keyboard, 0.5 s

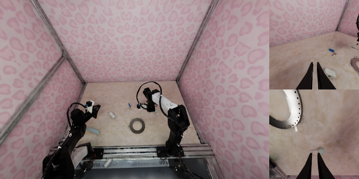R 126 803 412, 1 100 -1, 1 1 100, 14. L -309 716 409, 48 23 85, 87 -3 -49, 11. Camera 888, -1 77 63, 100 1 0

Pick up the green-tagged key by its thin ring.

R> d43 f9 w28 e1 L> d17 r19 s15 i1 e9 l1
